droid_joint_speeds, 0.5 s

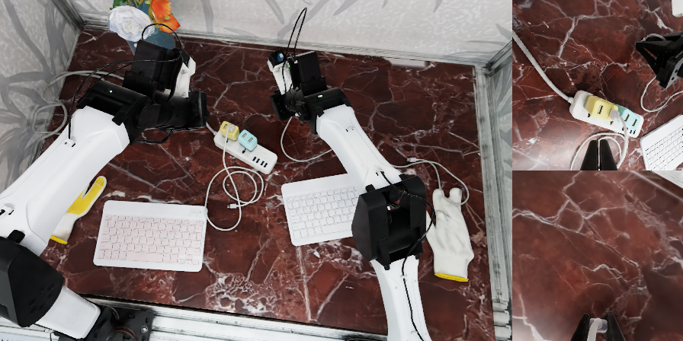R joints 25 151 130 -33 -6 -9, 575 -14 29, 49 34 -80, 58 -81 1, 14. L joints -15 107 90 -43 14 -25, 440 145 155, 40 -36 -84, 3 -92 40, 0. Camera 141 2 777, 29 3 -96, 12 -99 0

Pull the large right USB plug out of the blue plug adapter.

[0.00, 0.00, 0.01, 0.00, 0.00, 0.00, 1.00, 0.00, 0.00, 0.01, -0.01, 0.00, 0.01, 1.00]
